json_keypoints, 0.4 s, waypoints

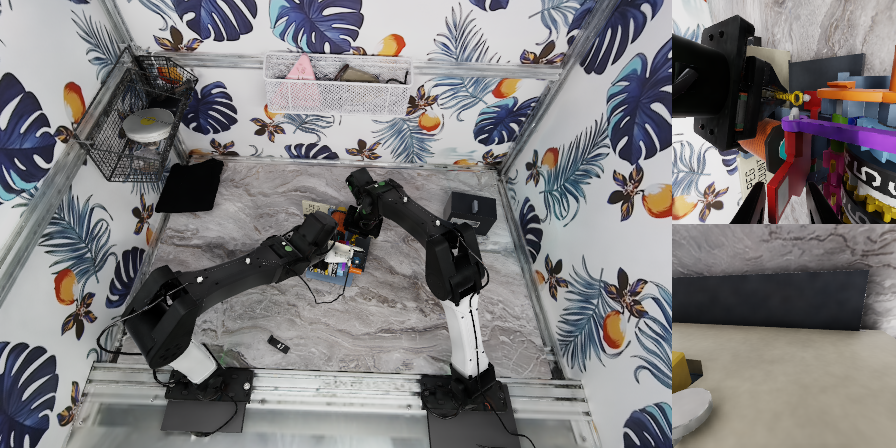R 414 -41 73, 16 20 -97, -22 -95 -24, 9. L 334 29 154, 64 -33 -69, -69 16 -71, 28. Camera -144 17 936, 56 0 -83, 3 -100 2
{"right": {"points": [395.2, -65.7, 189.2, 417.5, -27.3, 76.8, 411.0, -55.0, 69.8]}, "left": {"points": [257.0, 68.2, 237.6, 317.4, 32.6, 137.4, 350.2, 24.8, 171.3]}}

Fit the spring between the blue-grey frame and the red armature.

{"right": {"points": [394.1, -65.7, 191.5, 413.5, -31.7, 77.7, 409.1, -50.6, 73.0]}, "left": {"points": [256.9, 68.0, 237.6, 317.2, 32.6, 137.2, 350.4, 24.8, 171.5]}}
